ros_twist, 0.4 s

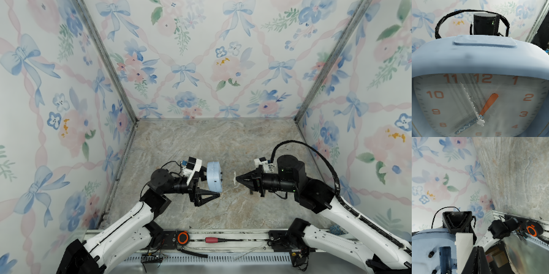R 159 -51 279, 27 88 -39, -34 -30 -89, 0. L 126 41 308, -3 -99 12, -94 6 35, 90. Camera -122 73 875, 63 0 -77, 0 -100 0

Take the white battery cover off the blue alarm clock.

right_twist: {linear: {x: 0.045, y: -0.035, z: -0.099}, angular: {x: -0.46, y: 0.02, z: -0.14}}
right_gripper: {position: 0.000}
left_twist: {linear: {x: 0.000, y: 0.000, z: 0.000}, angular: {x: 0.00, y: 0.00, z: 0.00}}
left_gripper: {position: 0.049}
